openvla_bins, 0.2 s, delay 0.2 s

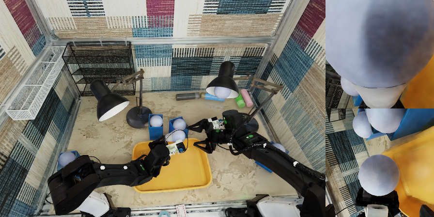R 133 119 800, -83 8 55, 37 82 44, 89. L 5 146 865, 23 -48 85, 37 85 38, 24. Camera 886, 0 -65 -76

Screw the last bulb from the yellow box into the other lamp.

128 128 128 128 127 128 248 128 128 128 128 129 128 36
